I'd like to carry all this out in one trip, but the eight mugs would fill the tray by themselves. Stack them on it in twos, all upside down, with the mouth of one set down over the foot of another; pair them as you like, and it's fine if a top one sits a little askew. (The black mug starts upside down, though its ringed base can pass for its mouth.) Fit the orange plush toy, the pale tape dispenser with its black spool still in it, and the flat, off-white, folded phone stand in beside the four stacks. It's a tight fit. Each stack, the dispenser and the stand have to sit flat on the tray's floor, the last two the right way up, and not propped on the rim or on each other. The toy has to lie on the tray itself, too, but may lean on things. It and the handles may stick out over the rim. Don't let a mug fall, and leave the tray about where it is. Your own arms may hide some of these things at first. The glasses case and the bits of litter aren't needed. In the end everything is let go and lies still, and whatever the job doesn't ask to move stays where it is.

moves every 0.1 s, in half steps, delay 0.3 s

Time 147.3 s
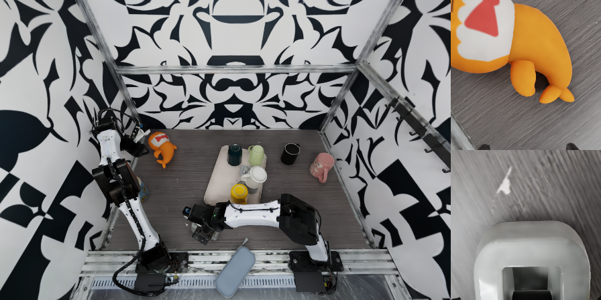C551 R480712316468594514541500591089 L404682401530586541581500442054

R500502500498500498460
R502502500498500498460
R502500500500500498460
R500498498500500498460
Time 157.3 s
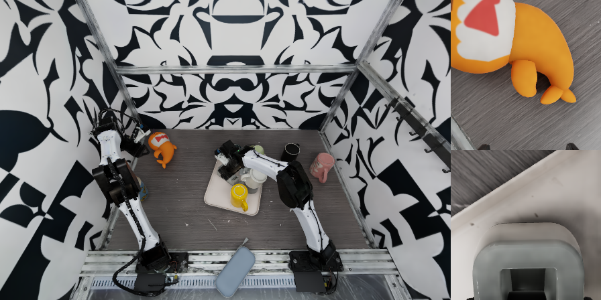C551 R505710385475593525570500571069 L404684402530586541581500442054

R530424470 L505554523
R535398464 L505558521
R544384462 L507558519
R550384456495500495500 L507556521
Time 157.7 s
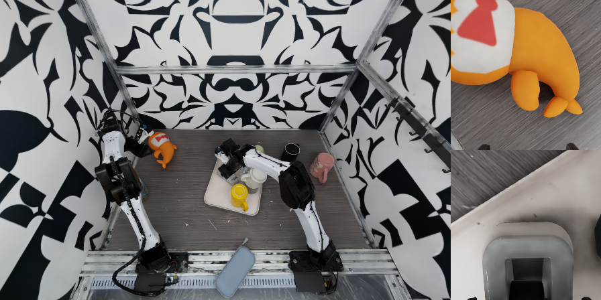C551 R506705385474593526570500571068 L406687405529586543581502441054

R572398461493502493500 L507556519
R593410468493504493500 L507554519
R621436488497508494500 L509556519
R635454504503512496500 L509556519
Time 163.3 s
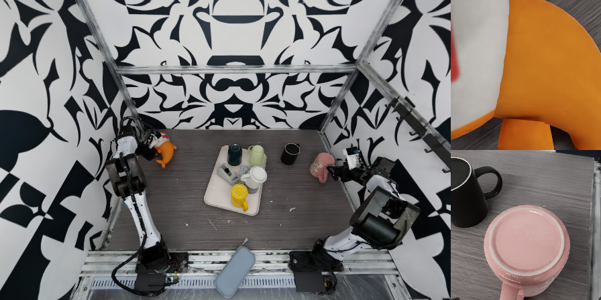C551 R634683379476557579596500529090 L410706412529587540582500442025

hold
L499466504504500501490
L501430506
L512396498504502501490
L524376485502506500490
L568412449496514497490
L602438421494522497490
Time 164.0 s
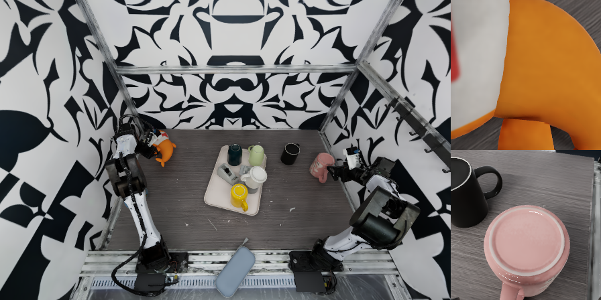C551 R634683379476557579596500529090 L410701414528586542582501442025

L622460402496528497490
L622466402500532500490
L610474406504532501490
L599476407506532501490
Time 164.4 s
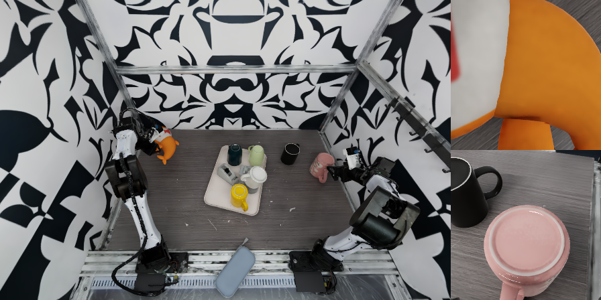C551 R634683379476557579596500529090 L419692407532587537578498438025

L594480404508532499490
L594482400506534499490
L596484400506534497490
L597486398506534497490
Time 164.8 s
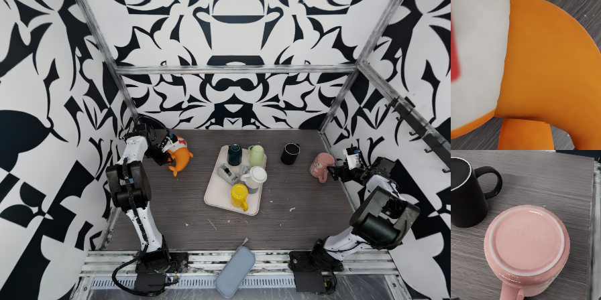C551 R634683379476557579596500529090 L438691390538589527567494426025

L597490396507534495490
L595490394505534495490
L595490394505534495490
L595494394505532493490
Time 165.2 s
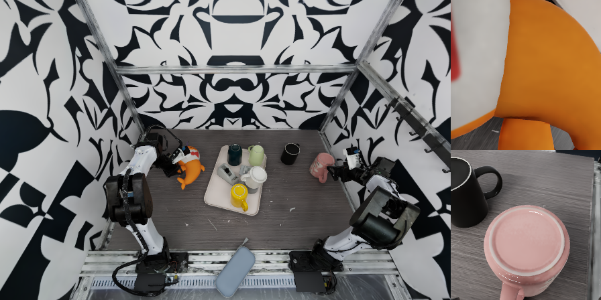C551 R634683379476557579596500529090 L453692373541589519554493416025

L586496401503528492490
L575496411501524492490
L558496433501516492490
L545496448501510492490
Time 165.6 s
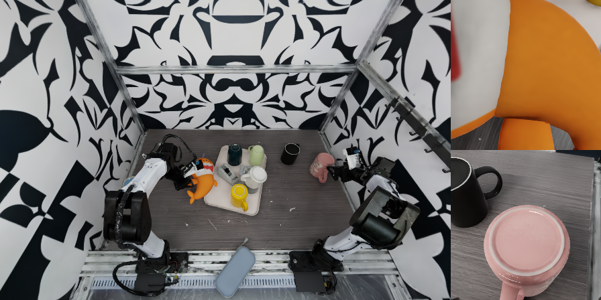C551 R634683379476557579596500529090 L468692356544589510537492407025

L527496467501504494490
L515494480501500494490
L506494489501498494490
L504494488501498494490
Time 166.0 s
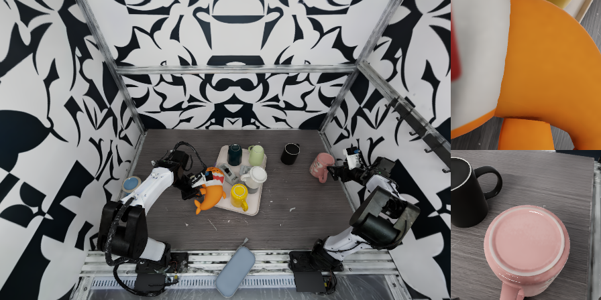C551 R634683379476557579596500529090 L477692346546589505527492404025

L504494488
L504494488
L503494490
L505496495
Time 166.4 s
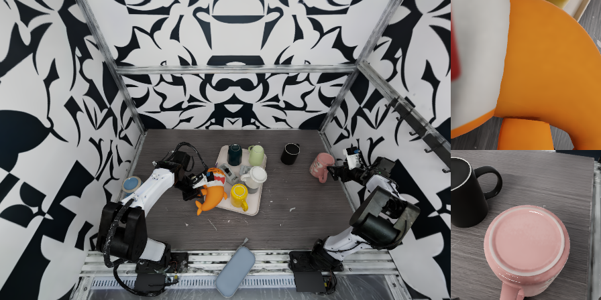C551 R634683379476557579596500529090 L478692345546589505527492404025

L505498497
hold
hold
hold
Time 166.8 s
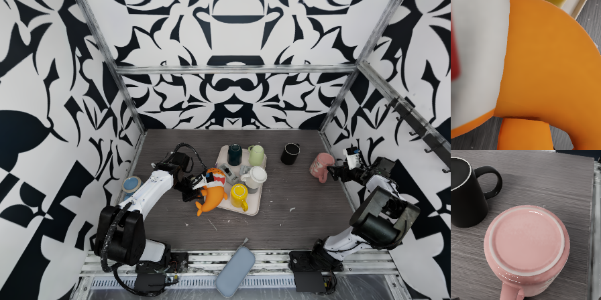C551 R634683379476557579596500529090 L478691344547588506527492404025

hold
hold
L496518501
L496532501498502500490
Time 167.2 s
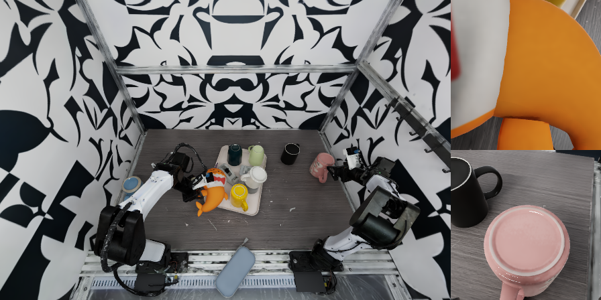C551 R634683379476557579596500529090 L479691344548587506527492404025

L496534501
L499532506
L499532508
L499534506
L499530506
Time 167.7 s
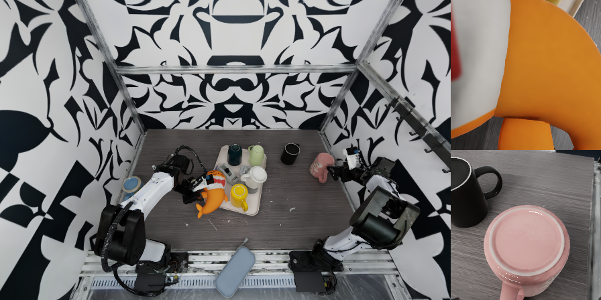C551 R634683379476557579596500529090 L479694343548587505527491404025

L501528506
L505526507
L505526505
L508526503
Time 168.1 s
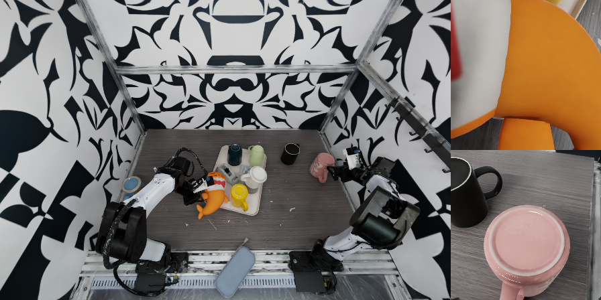C551 R634683379476557579596500529090 L479698343549587505527491404025

L504520503
L504516501
L502514500
L502514498
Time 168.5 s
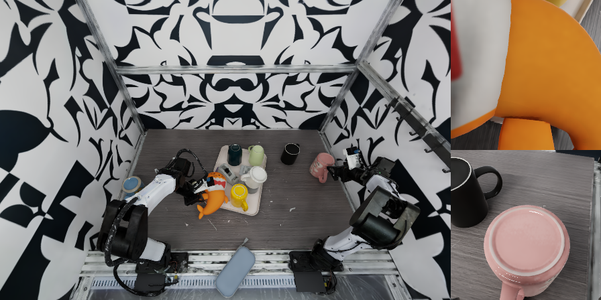C551 R634683379476557579596500529090 L479700344549587506527492404025

L502514498
L503512496
L500510498
L500506498
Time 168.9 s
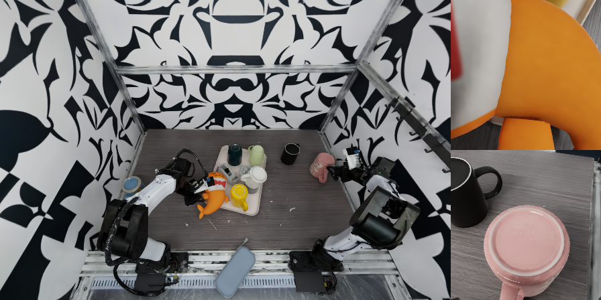C551 R634683379476557579596500529090 L479701345549587507526493404025

hold
hold
hold
R496514514 L498502500500500502522
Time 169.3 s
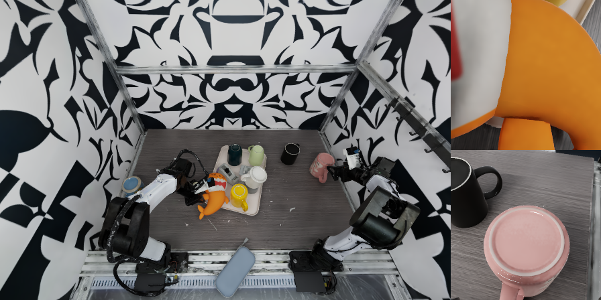C551 R634683379476557579596500529090 L479702344549587505526491404025

R493526525 L498502500500500502522
R489534533 L498500498500500502519
R485536536
R487530533 L483472490
R490528527 L468442484
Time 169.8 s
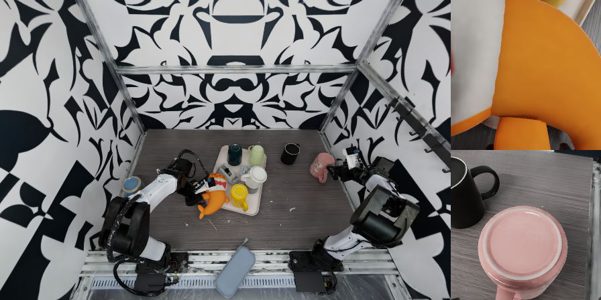C551 R634685381476557579596500529090 L480702344549587505526491404045

R491528525 L450408483
R489526525 L437382489
R489526525 L409396498504482501500
R488526527 L387418499500466500500
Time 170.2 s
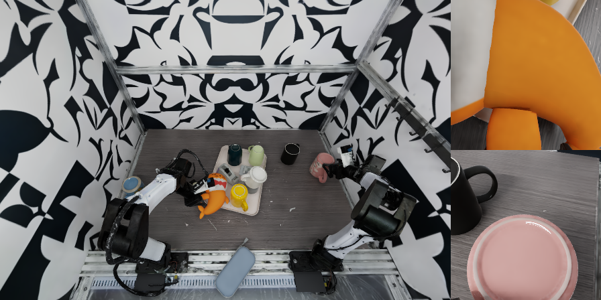C551 R633688386476557579596500529090 L478699343548588504526490404045

R490524527 L365452496500444500500
R490522527 L359468501504434501500
R490518529 L359478499508428501514
R492514531 L357488495508424501514
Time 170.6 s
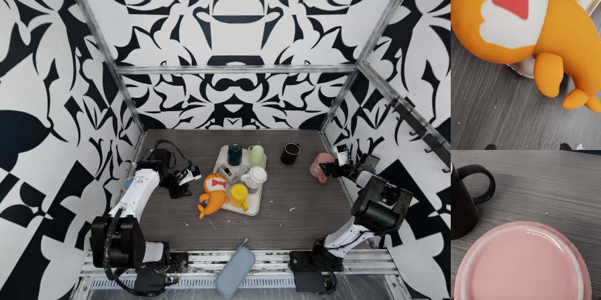C551 R631692390476557578596500529090 L462684347547587516542494409045

R495508524 L358494491506422499519
R498502516 L356494492508420501512
R499498508 L355492496512420502517
R499498508 L353492496514420504511
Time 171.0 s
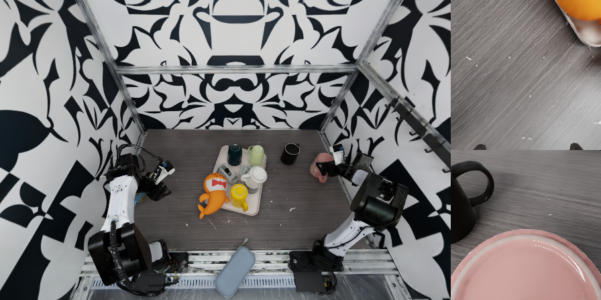C551 R630696393476558578596501529090 L438681348536586535574496433062

R499498508 L361490499514424504514
R499498508 L369490500511430506508
R499498506 L393492502509444505508
L409496500505452505505
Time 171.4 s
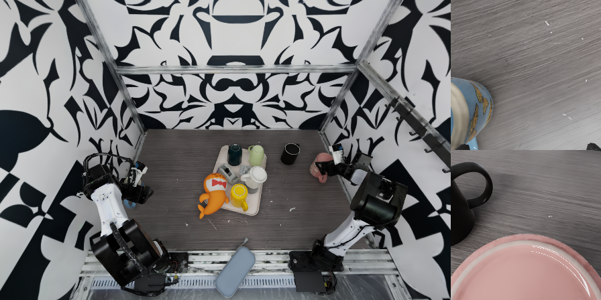C551 R630696394476558578596501529090 L415681347518585550596497471083

L439496500503468506500
L460494499501480506500
L472494498501488506500
L476496495499492506500
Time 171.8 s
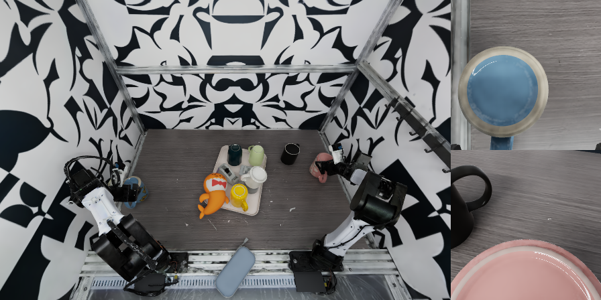C551 R630696395477557579596500528090 L401681347503582557600498497093

L478496495499492506500
L480496495499494506500
L482496498499494506500
L488496498499496506500
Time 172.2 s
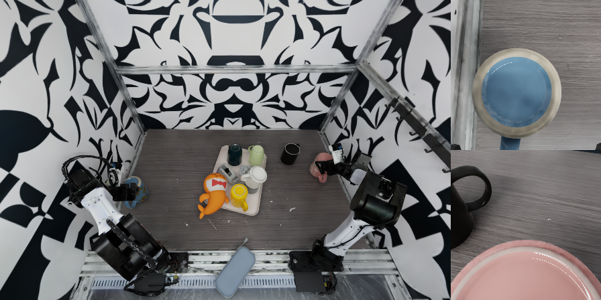C551 R630696395477557579596500528090 L399681347501582557600498502093

L492496499
L496496499
L498496500
L500496502
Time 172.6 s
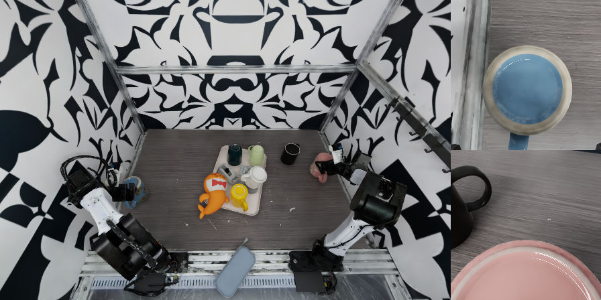C551 R630696395477557579596500528090 L397681347498582557600500504093

L500496502
L500496502
L502496500
L502496500
L502496500
L502496500
L502496500
L500496500
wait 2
R500502500500502498460
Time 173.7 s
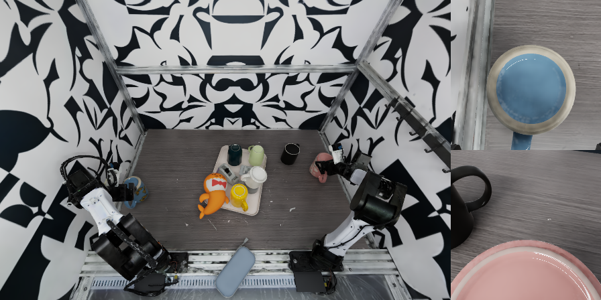C551 R630696395477557579596500528090 L396681347497582557600501505093

R500502500500502498460
R500500500500500500460
R500500498500500500460
R498502498500500500460
